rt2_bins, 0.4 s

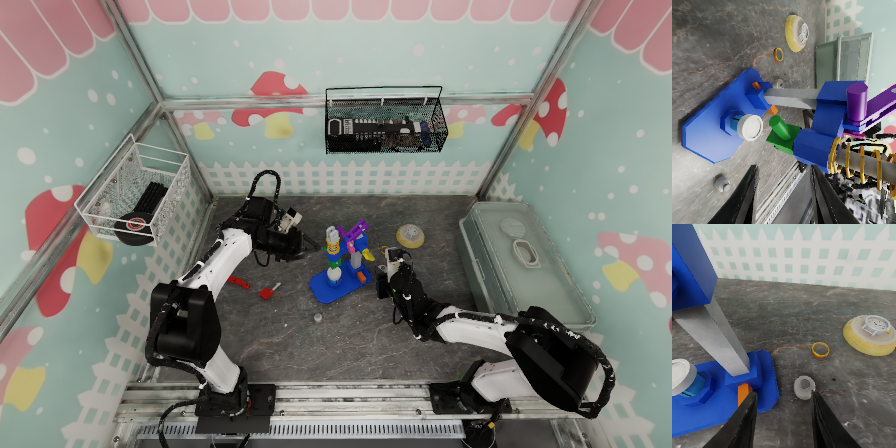R 327 -102 119, 89 24 -40, 24 -97 -4, 40. L 344 113 193, 14 -81 -57, -11 -58 81, 38. Camera -115 47 883, 63 -1 -78, -1 -100 0

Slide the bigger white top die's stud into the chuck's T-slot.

0 145 120 107 122 139 117 144 118 130 127 124 96 118 101
